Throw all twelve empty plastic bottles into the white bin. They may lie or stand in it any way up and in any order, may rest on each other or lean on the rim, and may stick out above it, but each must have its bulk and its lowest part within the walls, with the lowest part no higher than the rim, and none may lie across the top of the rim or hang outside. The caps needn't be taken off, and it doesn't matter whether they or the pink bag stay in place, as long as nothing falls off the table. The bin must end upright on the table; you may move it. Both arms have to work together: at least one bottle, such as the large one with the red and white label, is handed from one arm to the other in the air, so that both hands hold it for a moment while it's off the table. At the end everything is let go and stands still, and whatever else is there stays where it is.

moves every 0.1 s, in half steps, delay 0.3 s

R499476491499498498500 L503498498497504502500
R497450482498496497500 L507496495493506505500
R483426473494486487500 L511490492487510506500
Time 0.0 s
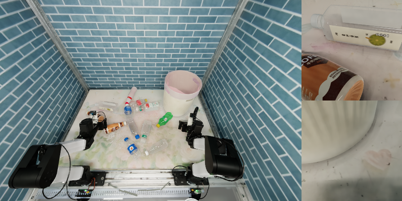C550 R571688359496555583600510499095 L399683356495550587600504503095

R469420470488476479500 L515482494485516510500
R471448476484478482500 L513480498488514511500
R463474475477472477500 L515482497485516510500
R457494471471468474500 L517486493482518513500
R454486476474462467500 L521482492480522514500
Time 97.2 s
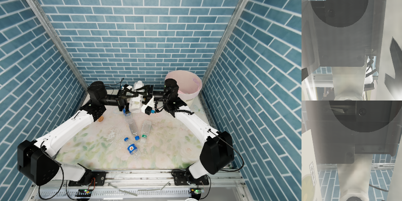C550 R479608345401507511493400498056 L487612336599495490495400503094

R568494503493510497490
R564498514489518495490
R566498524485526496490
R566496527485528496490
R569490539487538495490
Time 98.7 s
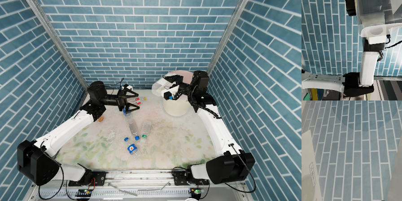C550 R517600367428523565487403521055 L487612336599495490495400503094

R592540577469556480490
R573536558477544485490
R572536557478542486490
R572532559481542487490
R570524561485540489490
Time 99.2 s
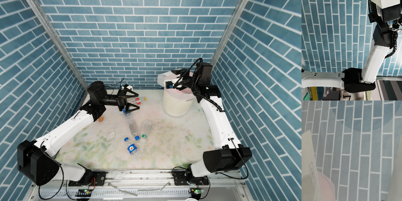C550 R528600379450537578485407535055 L487612336599495490495400503094

R572530564485542489490
R575534560485544489490
R572530559487542489490
R569530552489540491490
R565526542490536493490
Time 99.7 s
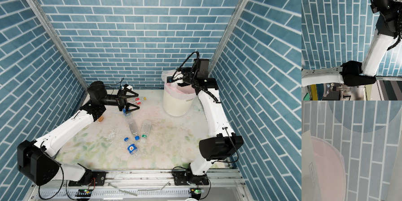C550 R538606392473549583487413547055 L487612336599495490495400503094

R557520535493532493490
R550514528494528495490
R543512523495524496490
R534510517496518498490
R532510514497516500490
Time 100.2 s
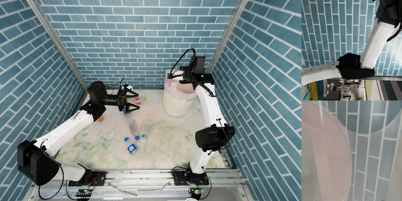C550 R546611400488554583490416553055 L487612336599495490495400503094

R530510515499516498490
R533510518499516498490
R534510520499518498490
R532508521499516498490
R529504516499514498490
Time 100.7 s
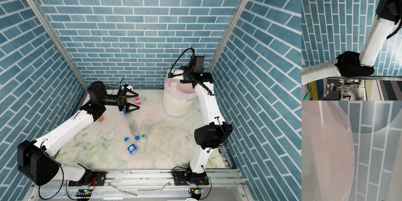C550 R549612403494556583492417555055 L487612336599495490495400503094

R525502511500512500490
R522502507500510500490
R522502507500510500490
R519502506500508500490
R519502506500508500490
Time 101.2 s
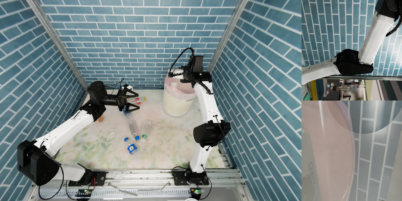C550 R550613405498556583493418556055 L487612336599495490495400503094

R516502506500508500490
R511502505
R505500504
hold
hold
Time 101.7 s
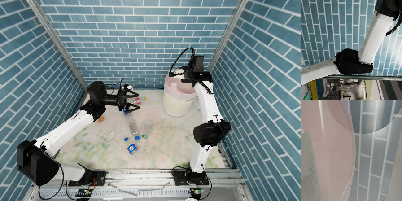C550 R553614406501556583494418556055 L487612336599495490495400503094

hold
hold
hold
R499500498500498500540
R499500498500498500540
R497500500500498500530
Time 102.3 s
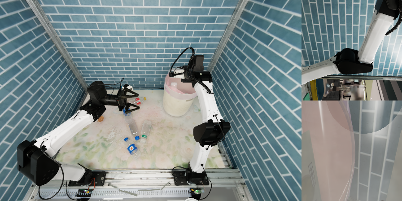C550 R553614406502556583495418556055 L487612336599495490495400503094

hold
hold
hold
hold
R492488481497504507500 L502510503505496504500
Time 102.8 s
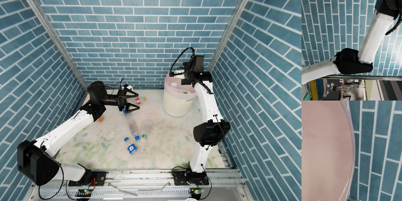C550 R553614406502556583495418556094 L487612336599495490495400503094

R486476463495510513500 L503520508513494508500
R479466439493518522500 L503532510519492516500
R472456419493522527500 L503540515524492520500
R469454414493522527500 L503544515522492521500
R469454404491524529500 L504556517521494527500
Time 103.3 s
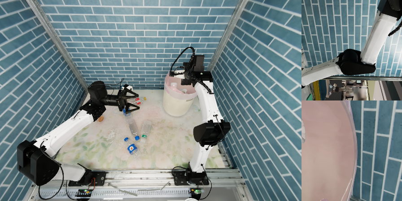C550 R553613405503558581499419558094 L487613337600497491497400500094

R472462399489528530500 L505568521519494530500
R478476410488524528500 L505564521515496528500
R476488407486526529500 L503572522516498533500
R476496404485530530500 L502576523517500534500
R478500417486526525500 L501566522514500530500
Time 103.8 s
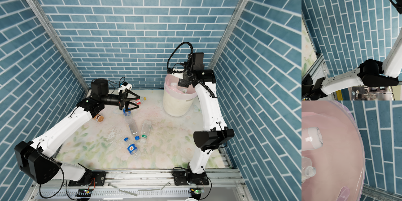C550 R546606390503563577521424562094 L487617341599511496510402481094

R476514414481526526500 L498570521516502533500
R477528413476530529500 L496572522517504534500
R482530427479524522500 L497560520514506530500
R478536425479526525500 L493566522515508531500
R476542421477530526500 L492572523517508534500
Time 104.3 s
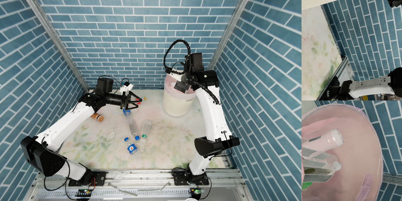C550 R542604379503569573540432562094 L486623345597526499525408470094

R481534435481524521500 L492560520514506530500
R476540436479528522500 L489566523513508532500
R475548437477532523500 L487568526516510536500
R479542446481526518500 L491558521513510528500
R475546447478526521500 L486566525512510531500
